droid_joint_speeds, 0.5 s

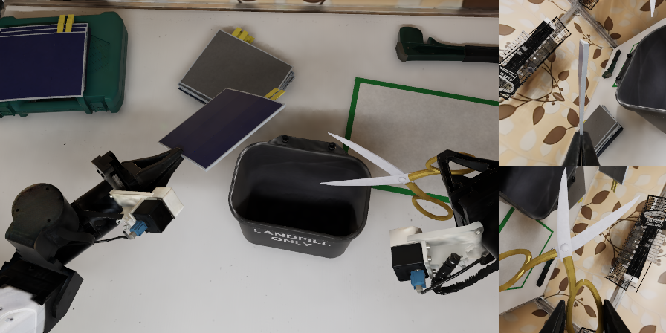R joints 15 47 62 -44 -5 -106, 257 -217 321, 82 33 -47, 35 38 86, 35. L joints -18 68 24 40 30 51, 313 111 231, 65 -75 -5, -52 -40 -75, 2. Camera 14 -22 908, 39 4 -92, 2 -100 -4

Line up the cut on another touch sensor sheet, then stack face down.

[0.00, -0.01, -0.01, 0.01, 0.01, 0.01, 1.00, -0.02, 0.67, 0.29, 0.33, -0.30, -1.95, 1.00]
